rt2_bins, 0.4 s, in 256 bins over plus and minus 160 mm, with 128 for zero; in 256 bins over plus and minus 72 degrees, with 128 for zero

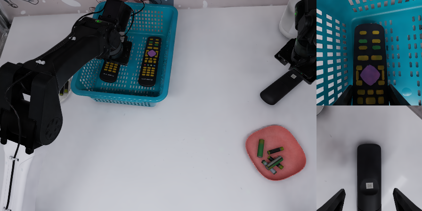R 491 -381 53, 20 -25 -95, -77 -64 1, 72. L 555 162 42, 47 13 -88, -13 -97 -21, 49. Camera 10 -15 724, 47 4 -88, 3 -100 -3

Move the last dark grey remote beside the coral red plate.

0 128 128 128 128 128 128 43 128 128 128 128 128 128 234
